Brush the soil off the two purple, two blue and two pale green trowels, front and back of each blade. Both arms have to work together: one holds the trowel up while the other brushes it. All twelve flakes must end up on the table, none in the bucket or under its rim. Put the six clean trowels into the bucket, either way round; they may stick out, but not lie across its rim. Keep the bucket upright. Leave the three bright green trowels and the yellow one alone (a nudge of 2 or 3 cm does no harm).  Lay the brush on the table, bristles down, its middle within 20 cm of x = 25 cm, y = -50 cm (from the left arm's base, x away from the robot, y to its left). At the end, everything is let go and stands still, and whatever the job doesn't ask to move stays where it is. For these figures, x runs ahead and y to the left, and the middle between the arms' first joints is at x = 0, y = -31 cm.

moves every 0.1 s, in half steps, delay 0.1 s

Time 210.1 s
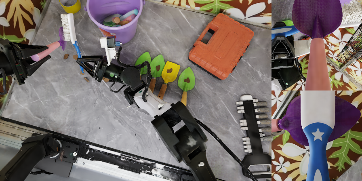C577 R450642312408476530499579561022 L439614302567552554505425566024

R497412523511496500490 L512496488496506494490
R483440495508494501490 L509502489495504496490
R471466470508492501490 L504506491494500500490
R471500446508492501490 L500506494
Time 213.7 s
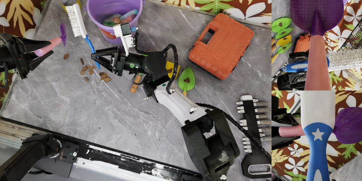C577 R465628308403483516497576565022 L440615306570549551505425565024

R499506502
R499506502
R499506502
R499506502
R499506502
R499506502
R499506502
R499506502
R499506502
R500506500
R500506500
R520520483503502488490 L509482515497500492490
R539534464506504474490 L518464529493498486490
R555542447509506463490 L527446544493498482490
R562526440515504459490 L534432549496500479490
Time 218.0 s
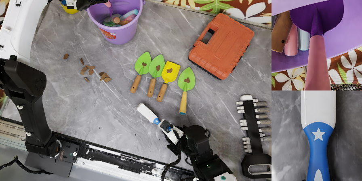C577 R527688254450574546567498575022 L473635362568568527489472595024

R497512481494496504521 L504556502486496518490
R498514480492496503521 L507550494485498515490
R502492475492496503523 L507542490485498511519
R506470470491496505506 L507536483485498509519
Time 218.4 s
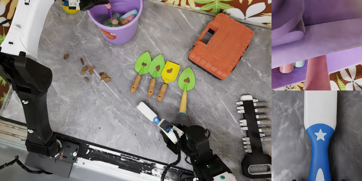C577 R527687254450572547566497575042 L473639365564572528489473596025

R512446466492496503500 L501512466483500508521
R516434463488496502500 L495486456484500506505
R518434458485496500500 L487466444484498506500
R522442448481496499500 L483450437487498505500
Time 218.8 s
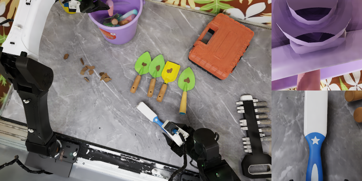C577 R529676254448569551567495574046 L473640362563574524489478597045

R516476448477494497500 L480442424490498504500
R509500454477494499500 L479430417492500503500
R501516461478494500500 L475436411493500501500
R500514470484496502500 L471448414
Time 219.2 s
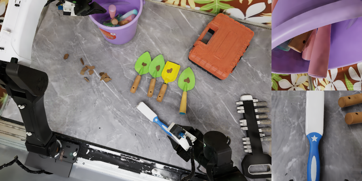C577 R532669251449570550567496574046 L471633353563575521489482598045

R496506479488496502500 L469472415494500504500
R494504482490496502500 L472480427
R495500487494498504500 L479482441
R497496492 L488484462
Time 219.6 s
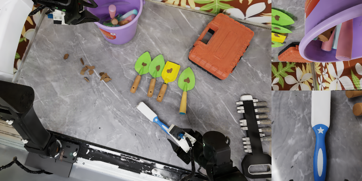C577 R532671248449573546566499575046 L467629341562576518489485598045

R497494497 L489488469
R497496501 L488492471
R498496504 L487494469
R500496504 L486490470
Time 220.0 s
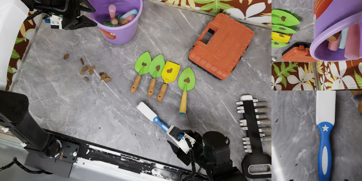C577 R532671247448573543565502576046 L465629337562576518489485598045

R500496504 L488488471
L490490472506500500500
L490490472
L490490476
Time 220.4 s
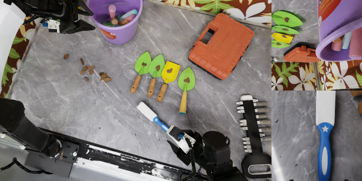C577 R531671247448573544565502576046 L464629334562576519489484598045

L494486484
L497490488
L497492488
L497494486
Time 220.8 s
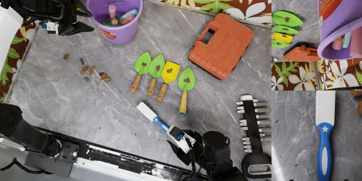C577 R531671247447573544565502576046 L464628333562576520489483598045

L497492486
L497492488
L497494492
L498500495
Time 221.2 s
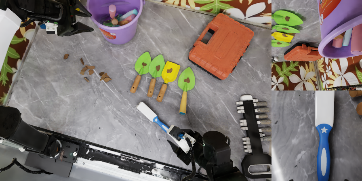C577 R531671248447573544565501576046 L463627332562575521489481598045

L499506497
L499506497
L499504497
L498504499
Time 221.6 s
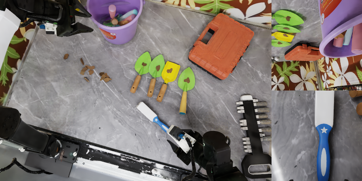C577 R531671248447573544565501576046 L463627332562575521489482598045

L500504500
hold
hold
hold
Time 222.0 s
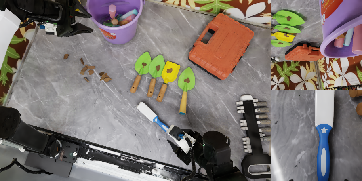C577 R531671248447573544565501576046 L463627332562576521489482598046

hold
hold
hold
hold
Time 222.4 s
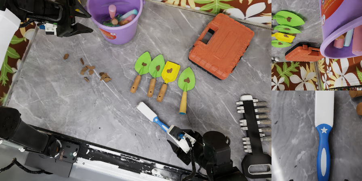C577 R531671248447573544565501576046 L463627332562576521489482598046

hold
hold
hold
hold
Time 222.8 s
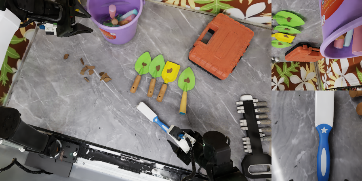C577 R531671248447573544565501576046 L463627332562576521489482598046

hold
hold
hold
